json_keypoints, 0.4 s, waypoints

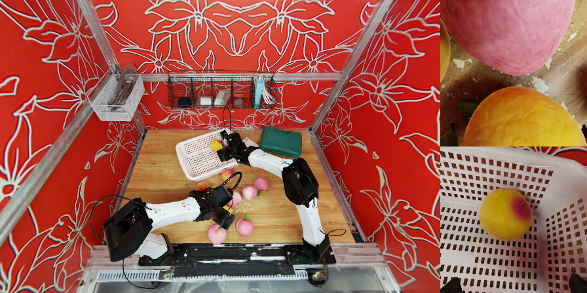R 490 32 109, 69 31 -65, 49 -86 12, 88. L 156 60 39, 19 -32 -93, -63 -77 13, 98. Camera -132 74 869, 65 -1 -76, -1 -100 0
{"right": {"points": [406.5, -4.8, 187.6, 463.1, 78.7, 103.2, 516.2, -14.2, 115.7]}, "left": {"points": [133.1, 98.1, 149.9, 119.4, 14.4, 46.5, 193.5, 105.1, 30.8]}}

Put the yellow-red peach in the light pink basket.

{"right": {"points": [313.6, -99.1, 278.0, 364.4, 5.6, 216.6, 430.9, -79.1, 221.9]}, "left": {"points": [133.9, 93.4, 145.0, 122.6, 7.0, 43.3, 196.1, 98.8, 26.5]}}
